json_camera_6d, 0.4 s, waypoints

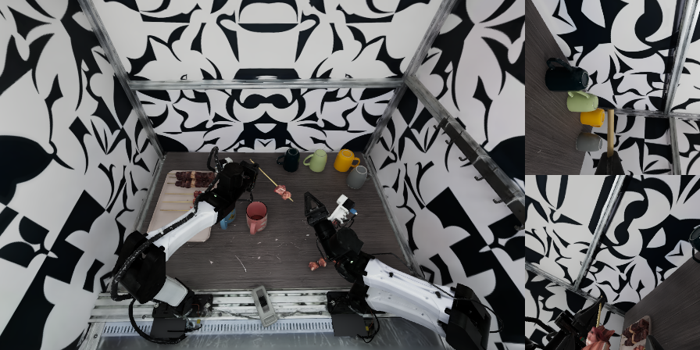R 156 76 733, -31 -82 48, 41 34 85, 52. L -24 -33 831, 43 -52 74, 21 -74 -64, 3. Camera 909, 1 -62 -78
{"right": {"position": [0.156, 0.076, 0.733], "rotation": [0.857, -0.461, -0.229, 0.409, 0.339, 0.847], "gripper": 0.052}, "left": {"position": [-0.024, -0.033, 0.831], "rotation": [-0.879, -0.430, 0.206, 0.212, -0.739, -0.640], "gripper": 0.003}}

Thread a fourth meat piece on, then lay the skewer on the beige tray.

{"right": {"position": [0.188, 0.117, 0.798], "rotation": [0.725, -0.652, -0.224, 0.585, 0.412, 0.698], "gripper": 0.052}, "left": {"position": [-0.047, -0.044, 0.838], "rotation": [-0.883, -0.424, 0.202, 0.208, -0.740, -0.640], "gripper": 0.000}}
